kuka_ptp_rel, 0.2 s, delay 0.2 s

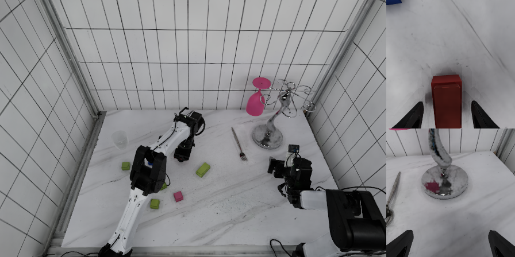R joints -4 89 25 38 1 3, 394 -328 78, 90 -7 -43, -9 -100 -3, 94. L joints -28 146 133 -74 -12 -106, 462 101 25, 13 15 -98, 97 -20 10, 57. Camera -130 60 897, 65 -1 -76, 0 -100 1

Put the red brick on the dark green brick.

L: PTP_REL {A1 0.00, A2 0.00, A3 0.00, A4 -0.01, A5 0.14, A6 0.00}
L: GRIP(14.4)
